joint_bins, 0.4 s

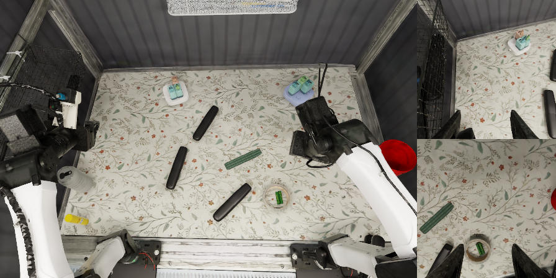R joints 19 79 75 -68 12 33, 283 -241 191, 32 -9 -94, -26 -97 0, 55. L joints 22 65 75 -51 17 26, 313 375 307, 77 0 -64, -14 -98 -16, 54. Camera -1 -3 868, 42 7 -90, 2 -100 -6

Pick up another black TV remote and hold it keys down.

128 128 128 128 128 128 157 103 119 93 165 125 114 151
